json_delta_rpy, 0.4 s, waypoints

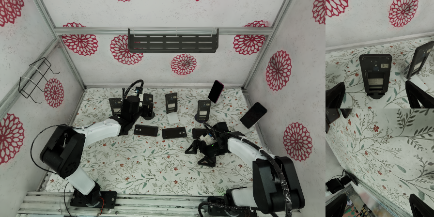R 194 -148 80, -3 70 -71, -23 -70 -68, 92. L 442 120 180, 90 -17 -41, -20 -98 -2, 93. Camera -148 -35 867, 63 5 -78, 6 -100 -2

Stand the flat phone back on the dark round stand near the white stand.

{"right": {"position": {"x": -0.8, "y": -0.2, "z": -0.7}, "rotation": {"roll": -0.3, "pitch": -0.3, "yaw": 0.4}, "grip": 1.00}, "left": {"position": {"x": -12.2, "y": 3.3, "z": 4.0}, "rotation": {"roll": 0.0, "pitch": 1.2, "yaw": 1.3}}}
